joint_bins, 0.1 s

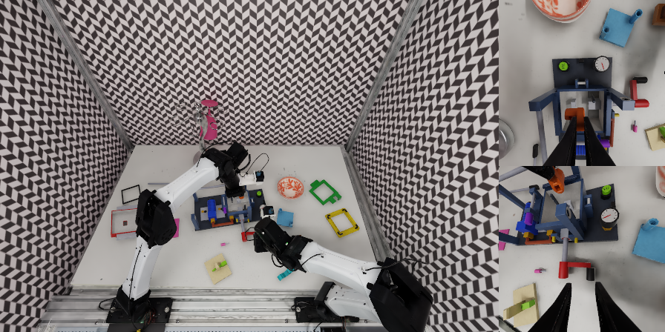R joints 50 68 31 -14 12 39, 224 -95 71, 55 33 -77, 19 -94 -27, 35. L joints -38 130 124 -69 10 43, 380 -22 115, 8 -29 -95, -99 -16 -4, 9. Camera -107 -60 880, 63 0 -77, 0 -100 -1

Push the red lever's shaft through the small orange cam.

133 127 122 137 130 135 95 128 128 128 128 128 128 0
